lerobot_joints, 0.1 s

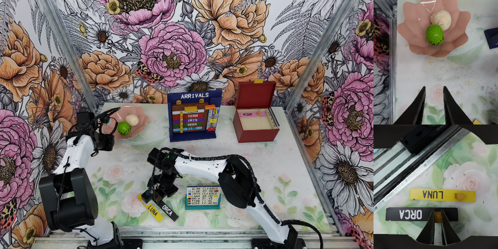R joints 59 138 112 -57 -33 -78, 179 159 32, -40 37 -84, 66 75 1, 11. L joints 16 91 68 -37 12 19, 384 382 143, 53 -5 -85, -11 -99 -1, 29. Camera -140 58 887, 65 -2 -76, -1 -100 2
{"right_j1.pos": 58.6, "right_j2.pos": 137.9, "right_j3.pos": 111.8, "right_j4.pos": -56.8, "right_j5.pos": -32.6, "right_j6.pos": -78.4, "right_grip.pos": 12, "left_j1.pos": 16.5, "left_j2.pos": 90.7, "left_j3.pos": 67.8, "left_j4.pos": -37.1, "left_j5.pos": 11.6, "left_j6.pos": 19.1, "left_grip.pos": 32}

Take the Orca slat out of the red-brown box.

{"right_j1.pos": 58.6, "right_j2.pos": 138.3, "right_j3.pos": 109.7, "right_j4.pos": -54.8, "right_j5.pos": -32.5, "right_j6.pos": -78.0, "right_grip.pos": 0, "left_j1.pos": 16.5, "left_j2.pos": 90.7, "left_j3.pos": 67.8, "left_j4.pos": -37.1, "left_j5.pos": 11.6, "left_j6.pos": 19.1, "left_grip.pos": 33}
